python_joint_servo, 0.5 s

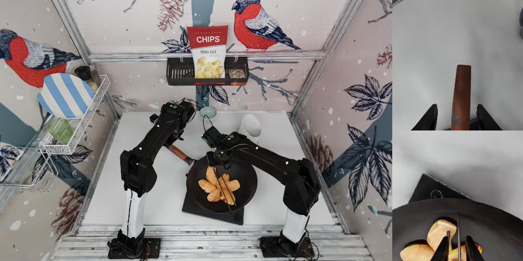R joints 44 107 92 -58 10 27, 324 -38 133, 31 8 -95, 27 -96 0, 20. L joints -26 122 126 -90 -27 -80, 406 191 190, 24 38 -89, 82 -57 -2, 47. Camera -119 51 884, 64 0 -77, -1 -100 -1
right.servo_j([0.768, 1.859, 1.597, -1.008, 0.174, 0.469])
right.gripper.move(0.020)
left.servo_j([-0.454, 2.130, 2.202, -1.576, -0.467, -1.397])
left.gripper.move(0.047)

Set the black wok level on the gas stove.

right.servo_j([0.765, 1.838, 1.708, -1.123, 0.164, 0.434])
right.gripper.move(0.040)
left.servo_j([-0.485, 2.134, 2.217, -1.596, -0.361, -1.402])
left.gripper.move(0.060)
